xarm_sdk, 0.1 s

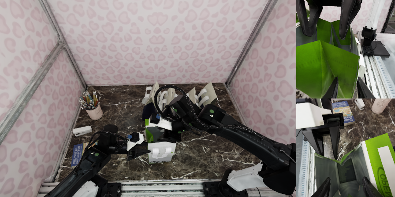R 182 12 274, 7 65 -75, 100 -9 1, 49. L 142 69 214, 6 -96 -26, -100 -7 3, 32. Camera -115 56 879, 63 1 -77, -1 -100 -2
right.set_servo_cartesian([181.6, 11.8, 273.7, 179.5, -41.1, 84.9])
right.set_gripper_position(469)
left.set_servo_cartesian([141.7, 69.2, 214.2, 173.9, -74.9, -80.2])
left.set_gripper_position(308)

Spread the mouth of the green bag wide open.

right.set_servo_cartesian([181.0, 8.1, 266.7, 180.4, -39.4, 83.6])
right.set_gripper_position(484)
left.set_servo_cartesian([140.1, 98.5, 220.3, 174.2, -74.6, -79.8])
left.set_gripper_position(557)
